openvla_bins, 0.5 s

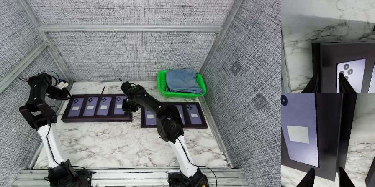R -90 119 826, -31 54 78, 95 17 25, 39. L -538 35 896, 28 41 87, 96 -20 -22, 36. Camera 800, 0 -64 -77

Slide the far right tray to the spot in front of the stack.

128 128 129 128 128 128 110 128 128 128 128 129 128 99
